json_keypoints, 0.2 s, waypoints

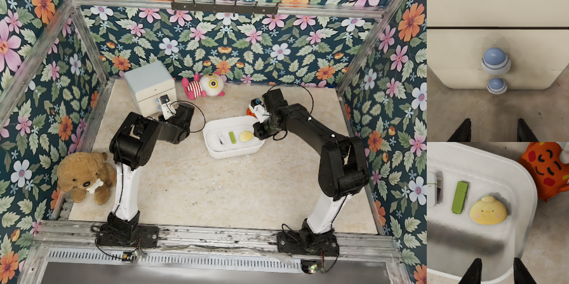R 392 -149 106, 35 21 -91, 50 -86 0, 30. L 499 242 52, 75 50 -44, 54 -84 -2, 45. Camera -197 30 944, 54 0 -84, 4 -100 2
{"right": {"points": [349.9, -173.8, 215.7, 379.5, -127.5, 106.2, 404.8, -170.7, 106.2]}, "left": {"points": [409.4, 182.2, 105.2, 516.9, 214.4, 51.8, 481.4, 269.1, 53.0]}}

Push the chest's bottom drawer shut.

{"right": {"points": [337.1, -190.7, 222.9, 364.2, -143.3, 113.1, 390.6, -186.0, 112.7]}, "left": {"points": [409.4, 182.2, 105.2, 517.1, 214.1, 51.8, 481.2, 269.3, 53.0]}}
